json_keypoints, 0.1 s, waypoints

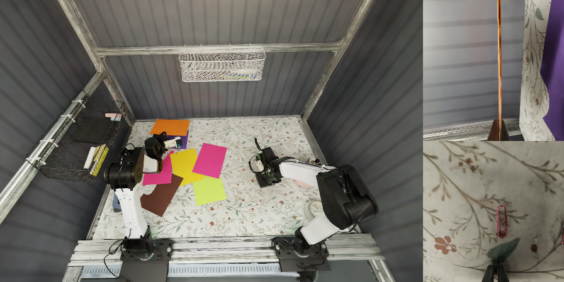R 280 -218 14, 18 2 -98, 23 -97 2, 6. L 553 307 97, 99 -4 -15, -15 4 -99, 0. Camera -79 23 821, 62 2 -79, -1 -100 -3
{"right": {"points": [258.5, -220.7, 132.0, 277.2, -205.9, 13.7, 283.1, -231.0, 14.3]}, "left": {"points": [434.1, 311.6, 115.2, 551.1, 307.8, 86.8, 554.2, 307.0, 106.9]}}

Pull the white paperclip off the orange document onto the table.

{"right": {"points": [258.6, -220.3, 133.4, 278.2, -204.7, 15.6, 283.2, -224.1, 15.5]}, "left": {"points": [431.1, 315.1, 86.2, 542.0, 313.8, 39.1, 548.2, 313.8, 58.1]}}
